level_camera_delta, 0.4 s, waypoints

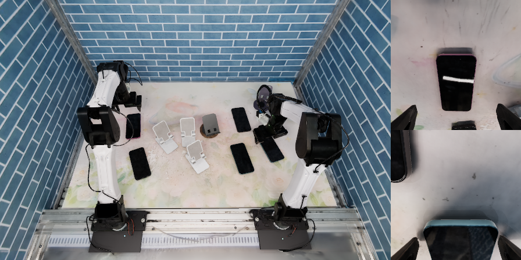R 339 836 491, -1 100 0, 95 1 32, 92. L -312 760 603, -1 100 1, 99 0 14, 93. Camera 854, 0 84 54, 100 0 0

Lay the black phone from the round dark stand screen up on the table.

R500427505502500499501 L500500500500500500501
